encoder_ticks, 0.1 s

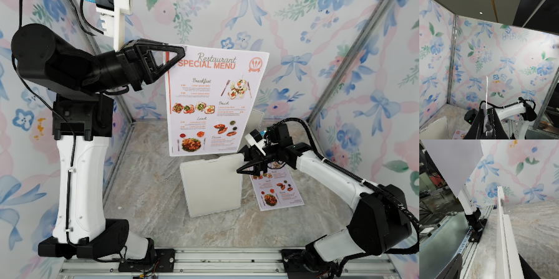R joints 22 92 70 -25 -83 -29, 260 -24 273, -29 95 -8, 91 25 -32, 59. L joints -2 90 128 -2 72 -46, 273 135 652, 21 -96 17, -96 -17 20, 8. Camera -51 74 797, 63 0 -78, 0 -100 0
2301,3098,2839,1767,1102,1723,59,2023,3073,3505,2025,2872,1521,8

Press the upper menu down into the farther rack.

2293,3076,2834,1823,1111,1797,60,2005,3107,3554,1979,2867,1552,0
